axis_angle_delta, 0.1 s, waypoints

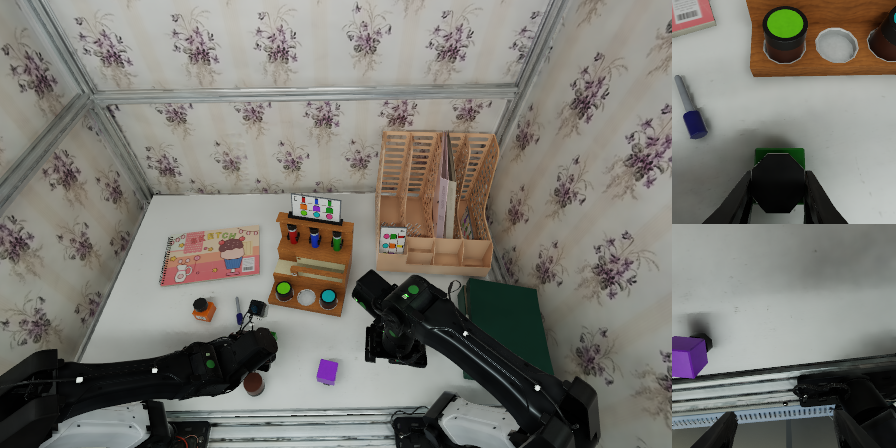R 119 -193 148, -2 0 -100, -12 -99 0, 65. L 204 100 58, 67 -16 -73, -24 -97 -1, 34. Camera -127 -76 873, 65 -1 -76, -2 -100 0

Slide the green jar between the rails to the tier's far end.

right position: 0.0 0.0 0.0; rotation: 0.78 -0.40 0.48 0.2; gripper: 6.6
left position: 0.0 0.0 0.0; gripper: 0.0
